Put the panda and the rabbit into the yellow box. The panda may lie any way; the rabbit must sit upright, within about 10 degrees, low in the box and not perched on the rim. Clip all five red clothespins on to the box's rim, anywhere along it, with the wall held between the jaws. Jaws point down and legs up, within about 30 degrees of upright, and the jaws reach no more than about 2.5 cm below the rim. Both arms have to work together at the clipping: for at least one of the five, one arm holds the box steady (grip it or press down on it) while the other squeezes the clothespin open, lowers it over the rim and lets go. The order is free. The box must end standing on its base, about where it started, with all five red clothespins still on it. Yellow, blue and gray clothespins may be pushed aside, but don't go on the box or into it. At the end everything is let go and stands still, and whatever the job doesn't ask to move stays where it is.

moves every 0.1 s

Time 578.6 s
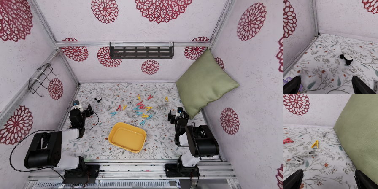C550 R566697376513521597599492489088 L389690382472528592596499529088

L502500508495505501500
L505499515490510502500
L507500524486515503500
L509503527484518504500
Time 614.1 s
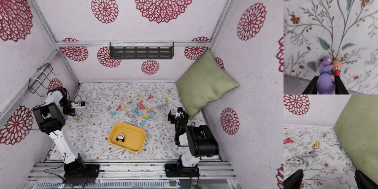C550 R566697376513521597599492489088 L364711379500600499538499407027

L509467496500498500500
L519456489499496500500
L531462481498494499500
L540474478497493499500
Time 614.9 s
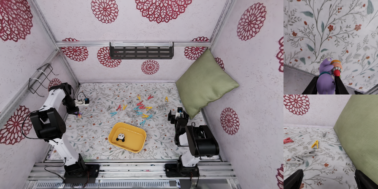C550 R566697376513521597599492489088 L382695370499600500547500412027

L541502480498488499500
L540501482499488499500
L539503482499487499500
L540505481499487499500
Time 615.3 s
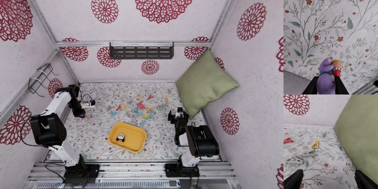C550 R566697376513521597599492489088 L395693364499600500555501416027

L541505481499487499500
L541504482499487499500
L540504482499487499500
L540505481498486499500
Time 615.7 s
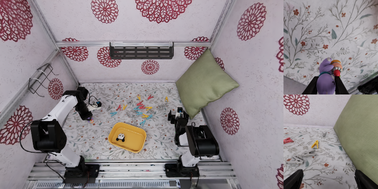C550 R566697376513521597599492489088 L408692358498600500562501421027

L540505480498486499500
L540505480498486499500
L539505480498486499500
L539506479498485500500
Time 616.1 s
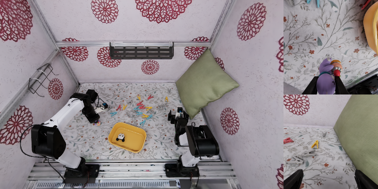C550 R566697376513521597599492489088 L419691353499600501568502427027

L539507478497485500500
L539507478497485500500
L538506478497485500500
L537505477497485500500
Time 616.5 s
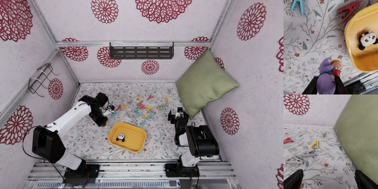C550 R566697376513521597599492489088 L435690346500600502575502434027

L536505477496485501500
L536505477496485501500
L536504478497485502500
L537503479497485501500
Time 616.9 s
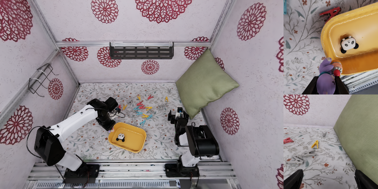C550 R566697376513521597599492489088 L447690339500600501581501442027

L538503482498485501500
L539504483497485502500
L539507483497485503500
L539509482497485503500
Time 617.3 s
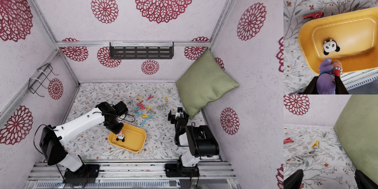C550 R566697376513521597599492489088 L461688332502600502586499450027

L537509482497485503500
L537509482497485504500
L536515484497486504500
L534520484498486504500
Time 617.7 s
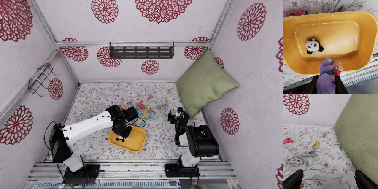C550 R566697376513521597599492489088 L472688327502600501591498458027

L521534490498489504500
L512541497499492503500
L505537502499495503500
L502538503499497504500
